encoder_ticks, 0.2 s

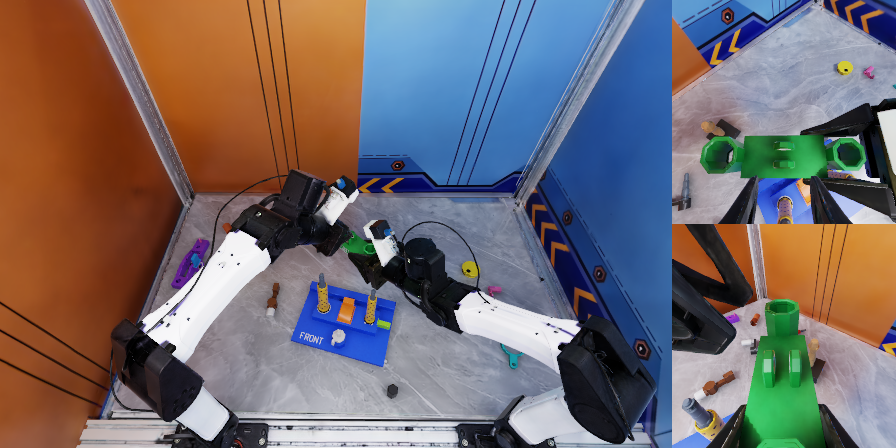R joints 39 85 49 20 -6 -1, 347 0 224, 69 68 -26, 70 -71 0, 46. L joints -32 91 94 -47 10 9, 350 47 294, 52 -52 -68, -71 -71 -1, 39. Camera -135 49 872, 66 1 -75, 1 -100 -1
2496,3018,2611,2278,1981,2041,46,1687,3079,3119,1511,2158,2146,39

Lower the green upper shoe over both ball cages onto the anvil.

2496,3018,2611,2278,1981,2041,0,1681,3126,3102,1559,2157,2138,39
